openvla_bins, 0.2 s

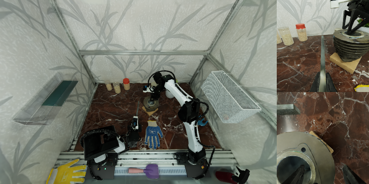R 116 45 812, -37 55 75, 15 -76 64, 65. L -16 205 713, 13 -69 71, 99 11 -7, 8. Camera 798, 0 -64 -77

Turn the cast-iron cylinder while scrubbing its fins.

129 131 129 127 129 127 174 128 128 128 128 128 128 0
